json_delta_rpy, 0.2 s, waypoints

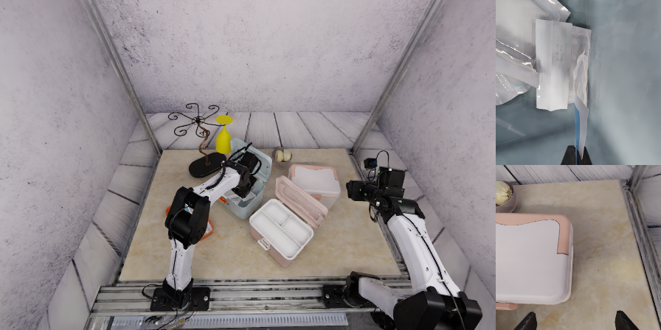R 329 -352 245, 76 -5 -65, -7 -100 0, 61. L 410 65 103, 30 -16 -94, 71 -62 33, 1. Camera -121 75 900, 65 -2 -76, -2 -100 1

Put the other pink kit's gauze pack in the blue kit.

{"right": {"position": {"x": -0.3, "y": -0.4, "z": 0.2}, "rotation": {"roll": -0.1, "pitch": 0.3, "yaw": 0.0}, "grip": 0.68}, "left": {"position": {"x": -19.6, "y": 13.2, "z": -21.1}, "rotation": {"roll": 2.9, "pitch": 4.4, "yaw": 1.2}, "grip": 0.00}}
